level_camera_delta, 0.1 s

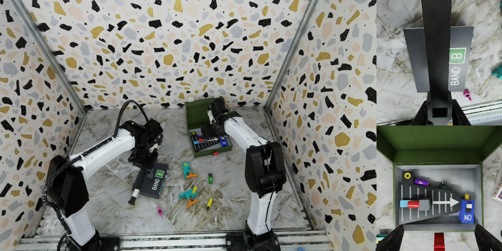R 124 750 580, -9 90 44, 98 0 22, 92. L -177 743 388, -1 100 -2, 96 0 -26, 27. Camera 884, 0 77 64, 100 0 0

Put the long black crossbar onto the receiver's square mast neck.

R500500500500500500501 L500506500501500499489
